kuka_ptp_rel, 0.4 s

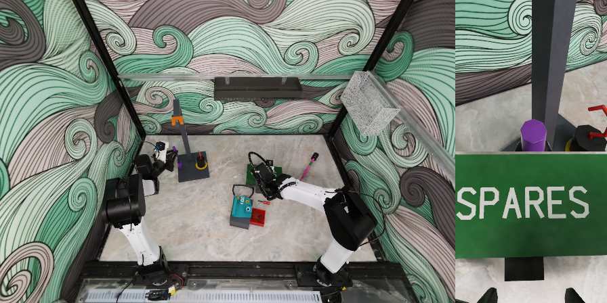R joints 37 101 61 -27 24 39, 352 -125 66, 56 -10 -83, -14 -99 3, 53. L joints 14 110 48 52 41 6, 488 310 149, 88 -46 -12, -46 -89 0, 13. Camera -123 49 879, 64 1 -77, 0 -100 0

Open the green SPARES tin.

R: PTP_REL {A1 -0.94, A2 2.50, A3 0.07, A4 2.69, A5 -0.35, A6 -0.97}
R: GRIP(53.4)
L: PTP_REL {A1 0.01, A2 0.73, A3 -0.09, A4 0.86, A5 0.01, A6 0.00}
L: GRIP(0.0)
